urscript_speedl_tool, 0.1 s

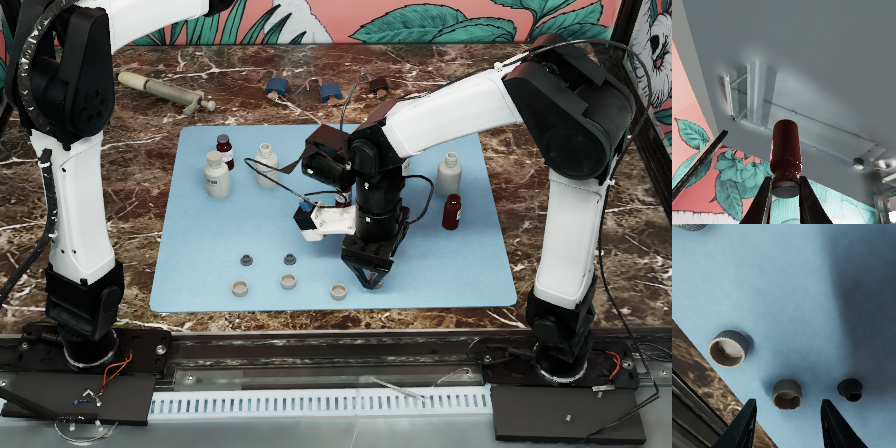R 57 830 710, 1 100 -1, 36 0 93, 46. L -90 252 935, 34 -91 24, -17 -31 -93, 19. Camera 862, 0 72 69, 100 0 0

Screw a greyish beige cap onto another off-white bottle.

speedl(in_tool([-0.002, -0.001, 0.011, 0.00, 0.00, 0.00]), a=5) # right
rq_move(127) # right
speedl(in_tool([-0.065, -0.341, 0.019, 1.18, -0.28, -0.47]), a=5) # left
rq_move(255) # left
